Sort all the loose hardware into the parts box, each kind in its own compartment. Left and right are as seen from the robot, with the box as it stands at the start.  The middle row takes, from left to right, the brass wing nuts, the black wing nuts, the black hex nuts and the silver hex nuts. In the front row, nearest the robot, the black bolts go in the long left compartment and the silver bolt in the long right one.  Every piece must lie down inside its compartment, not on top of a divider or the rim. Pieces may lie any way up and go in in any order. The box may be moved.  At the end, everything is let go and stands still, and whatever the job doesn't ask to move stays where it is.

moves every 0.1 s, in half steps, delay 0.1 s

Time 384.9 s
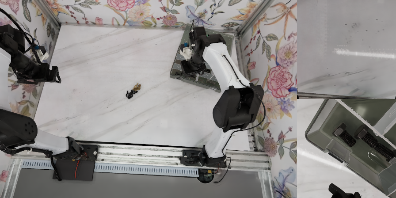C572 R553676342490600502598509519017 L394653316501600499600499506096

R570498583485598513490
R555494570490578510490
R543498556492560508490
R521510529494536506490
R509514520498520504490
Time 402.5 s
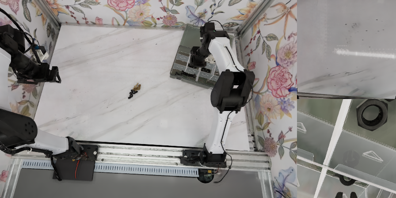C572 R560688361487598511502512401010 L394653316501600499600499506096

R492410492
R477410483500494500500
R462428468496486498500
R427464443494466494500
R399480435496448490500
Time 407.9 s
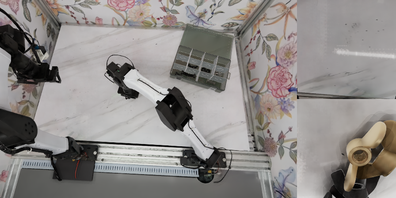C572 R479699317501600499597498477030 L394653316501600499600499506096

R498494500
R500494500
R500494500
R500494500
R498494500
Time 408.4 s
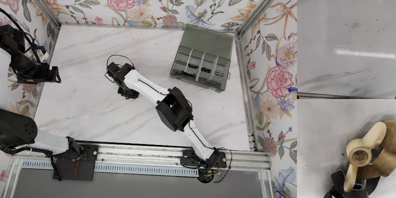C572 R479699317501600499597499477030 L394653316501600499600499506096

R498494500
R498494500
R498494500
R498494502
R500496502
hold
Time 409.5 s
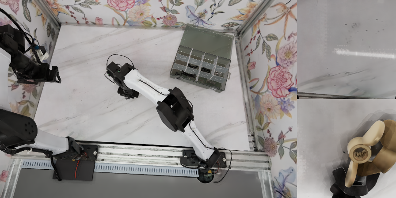C572 R479698317500600500597500478016 L394653316501600499600499506096

R500502500498500500485
hold
hold
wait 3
R500504498
R500506498
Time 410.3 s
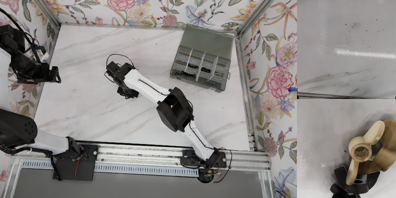C572 R478697317500600500597500478016 L394653316501600499600499506096

R500506498
R502506498
R502508498
R502508500
R502508500
R502506498
R500506498
R502506498
R502506500
R502506500
R502506500
R500506498
R500504500
hold
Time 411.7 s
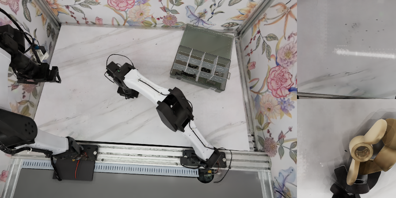C572 R478698317500600499598500478016 L394653316501600499600499506096

hold
hold
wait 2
R500486500
R500474500
R506432504502498502490
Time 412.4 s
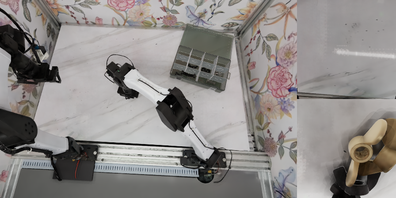C572 R478697317500600499598499478016 L394653316501600499600499506096

R514392505502496502490
R547376518504480502490
R579372530504464502490
R623406552508430502490
R640426576516400507490
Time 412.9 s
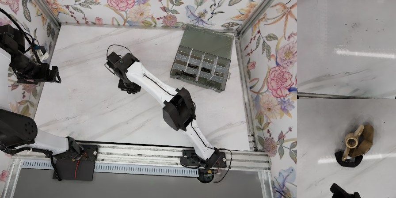C572 R486682322500600500600500492016 L394653316501600499600499506096

R650448575518390507490
R644462577518390509490
R634472576519394511490
R632474574519396511490
R633474570517396511490
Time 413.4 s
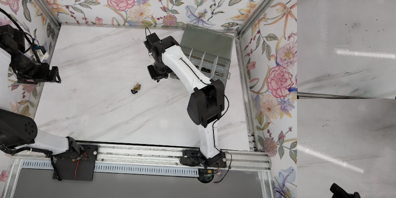C572 R521679337497600500589502546016 L394653316501600499600499506096

R633470568517396513490
R633468564517398513490
R629468564515400513490
R621480563511410512490
R613498555504418510490
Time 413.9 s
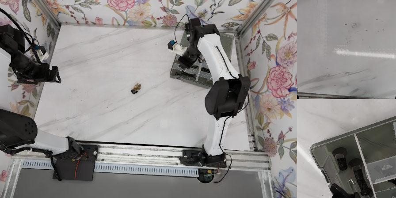C572 R552674354490599507554499584016 L394653316501600499600499506096

R582508540502440508490
R554506532504458508490
R517516521506476506490
R491526520510486506490
R478554511506492508490
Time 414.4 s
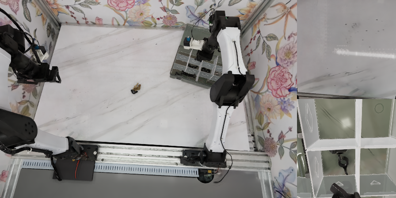C572 R567678362488599506534498594016 L394653316501600499600499506096

R478568507506496508490
R478544507510496506490
R478520509512496505490
R481488515514498505490
R484476511514498505490
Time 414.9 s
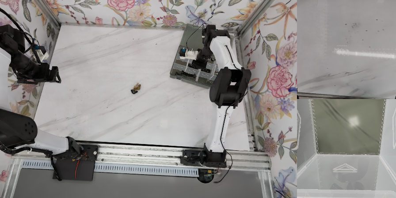C572 R565695359487599501533504594016 L394653316501600499600499506096

R486474507510498506490
R486474503508498506490
R486474505508498506490
R486474505508498506490
R486474505508498506490
R486474505508498506490
R486474505508498506490
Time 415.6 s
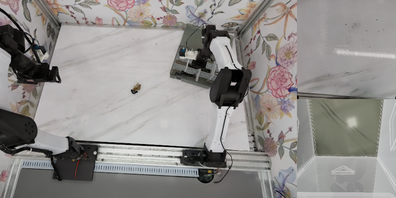C572 R565695360487599502532502595016 L394653316501600499600499506096

R488476505508498504490
R490482504506500502490
R496494502
hold
R504508496
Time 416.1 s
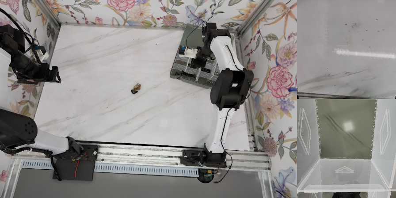C572 R563691361485599506531499595016 L394653316501600499600499506096

R504506496
R504506498
R504504500
R504502500
R504502500
R504502500
R504502500
R504502502
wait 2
R502502502500500500514
R502502502500500500508
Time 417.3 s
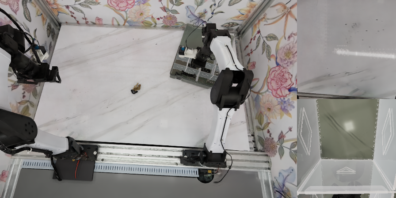C572 R563691360485599506532499595016 L394653316501600499600499506096

R500502502500500500506
hold
hold
hold
hold
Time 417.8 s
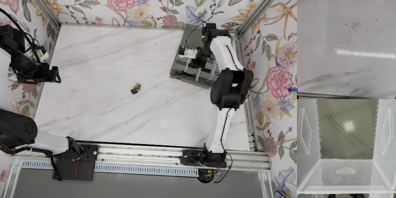C572 R563691360485599506532499595024 L394653316501600499600499506096

R502492502
R502480500
R504442500
R506414492
R497418482492506500500
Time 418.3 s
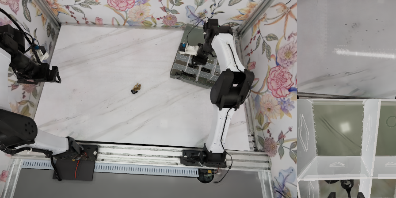C572 R563681364485598512532493595024 L394653316501600499600499506096

R488440466484512501500
R456488454476548505500
R428508459478582509500
R390520449478604509492
R366494450486614509492
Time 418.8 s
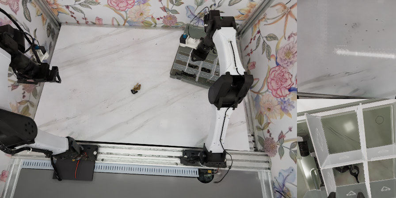C572 R555678358487599504558504581020 L394653316501600499600499506096

R360468456496620506495
R366462458500624506500
R374472456496624504500
R378484452492624504500
R378490450490624502500
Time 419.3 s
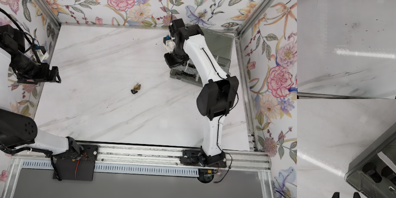C572 R525675347490599506596508529016 L394653316501600499600499506096

R379490447490624502500
R378494452492620500500
R376508456490616500500
R392538463488600499500
R410556466488582497500
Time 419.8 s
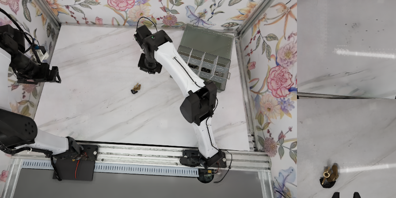C572 R496672338490599509593513466016 L394653316501600499600499506096

R447558474490560494500
R467548485494542494500
R488534495496526494500
R496524500500514494500
R504520502500508494500
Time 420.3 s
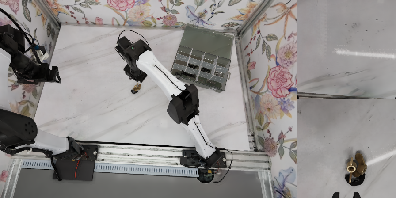C572 R486679334492599506582510444016 L394653316501600499600499506096

R508518502500504494500
R508518502500502492500
R508518502500502492500
R508518502500502492500
R508518502500502494500
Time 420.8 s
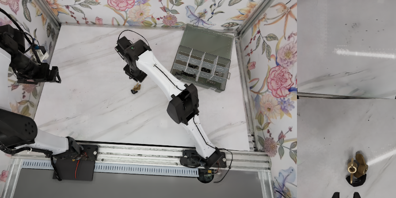C572 R486679334493600506581510442016 L394653316501600499600499506096

R508516502500500494500
R506512500
R504510500
R504510498
R502508498
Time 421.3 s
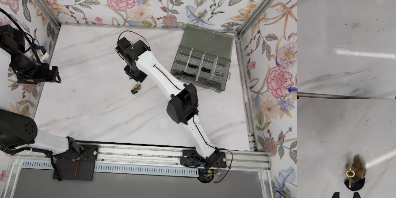C572 R487681334495600507581508442016 L394653316501600499600499506096

hold
hold
R498496502
hold
hold
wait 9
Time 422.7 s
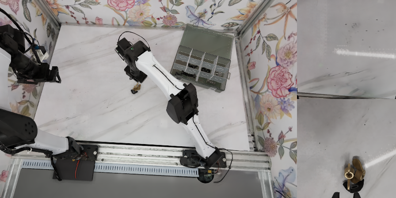C572 R487681334495600506581508442016 L394653316501600499600499506096

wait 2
R494518506502500502500
R489534515506498504500
R491552512
R494556506504498500500
R494542506
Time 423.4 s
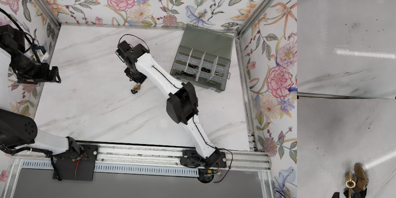C572 R487689334496600506581507442016 L394653316501600499600499506096

R494528508506500502500
R496522506
R498520502
R500518500
R500514500502500500500
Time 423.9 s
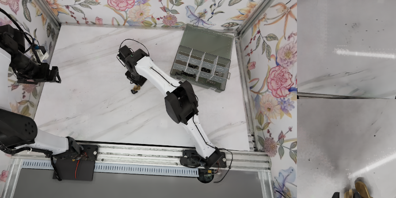C572 R487695335496600506581507442016 L394653316501600499600499506096

R500506500
R500506500502500500500
R502506498
R502504496
R504504496
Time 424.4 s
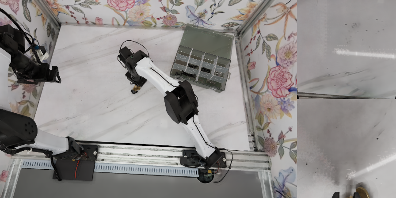C572 R486696335495600507581508442016 L394653316501600499600499506096

R504504496
R504504496
R504504496
R504502496
hold
R498492500
R498490500
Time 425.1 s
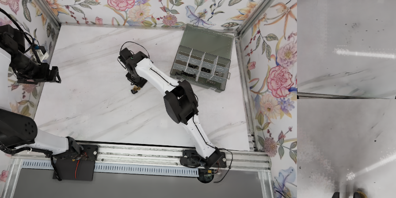C572 R487697335496600507581507442016 L394653316501600499600499506096

R500490500
R498490498
R498492498
R498492498
R500492500
R500492500
R500492502
R500492502
R500492502
R498492502
R500494502
hold
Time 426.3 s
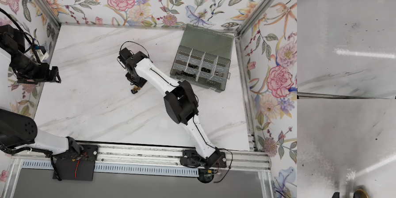C572 R486696335495600508581508442016 L394653316501600499600499506096

hold
hold
hold
R500502500500500498484
R500502500500500500484
hold
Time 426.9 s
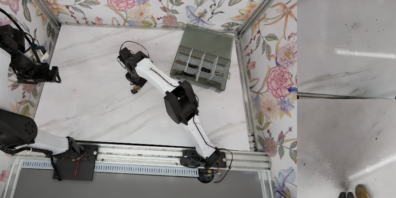C572 R486696335496600508581508442002 L394653316501600499600499506096

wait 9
R500490500
R500480500
R504436500
R504392502502498500498
R527362515506492498498
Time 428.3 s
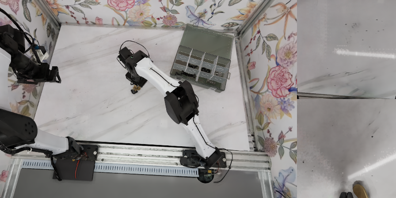C572 R486690335495600508581508442002 L394653316501600499600499506096

R555364520508488494498
R604418531511478481498
R642458550515472475498
R656478583531454473498
R640474624551440478498
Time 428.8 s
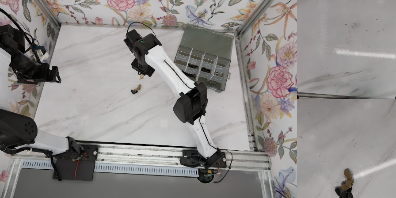C572 R504674341500599514588507452002 L394653316501600499600499506096

R626472636557434481498
R620470635557438483498
R622472625551444484498
R623472614549450482498
R607474597541460484498
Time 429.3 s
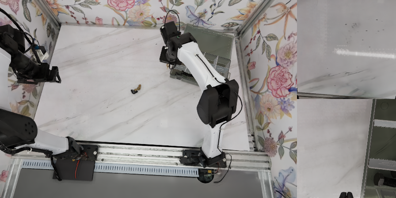C572 R534674360502593537598505482002 L394653316501600499600499506096

R586476580536466488498
R547478562528476495498
R516482545522484499498
R488504539520490501498
R478526535518492503498
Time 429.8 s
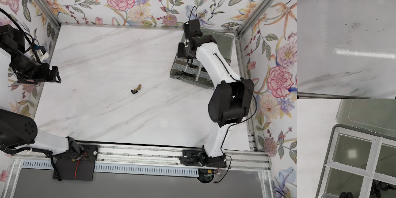C572 R548674369503588547600501492002 L394653316501600499600499506096

R473554529514494503498
R469568529512494503498
R471568527508496504498
R477568523504496502498
R483558519
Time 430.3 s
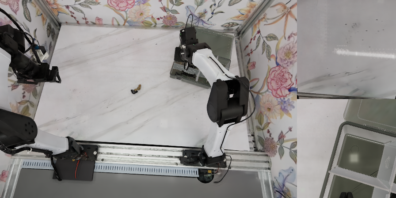C572 R546684370502587550600502494002 L394653316501600499600499506096

R487550513500498500498
R487534513
R489528515
R491528512
R491528512
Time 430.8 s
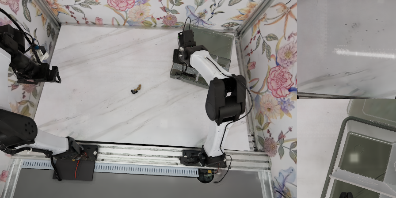C572 R545686370501587549600502494002 L394653316501600499600499506096

R493528512
R493528512
R492526510
R494514508
R496498506
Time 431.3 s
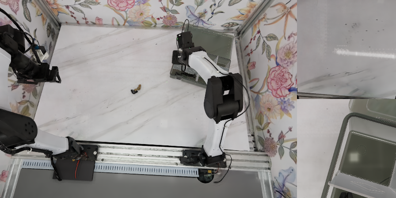C572 R544691371502588548600501495002 L394653316501600499600499506096

R498492506
R500492504
R500494502
R500494502
R500494502
R500494502
R500494502
R500494502
R500494502
R500494502
R500494500
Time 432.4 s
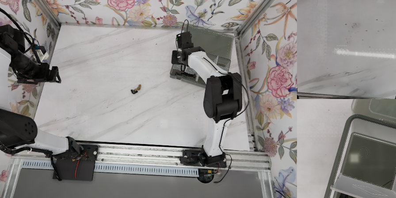C572 R544691371501587550600502495002 L394653316501600499600499506096

hold
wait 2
R500498498500500500514
R500498498500500500508
R500498498500500500505
hold
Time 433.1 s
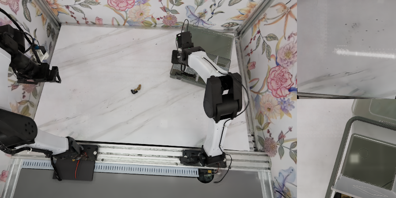C572 R544690372501587550600502495010 L394653316501600499600499506096

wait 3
R504488498
R506476498
R510438492498502502500
R511400487
R487388471496510504500
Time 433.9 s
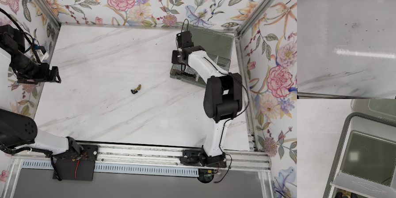C572 R544687371502588548600501495010 L394653316501600499600499506096

R462398452492518506500
R434448409474540509524
R410498372456556510524
R395522357448562510513
R396524361450564508500
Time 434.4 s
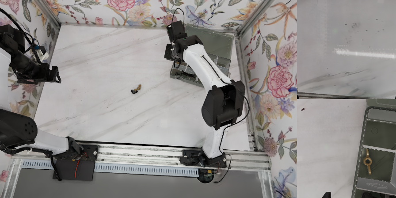C572 R527671357503592540597507477033 L394653316501600499600499506096

R398532375452564506500
R400542378452562502500
R397552385454558502500
R393556387456554504500
R408566406462544504500
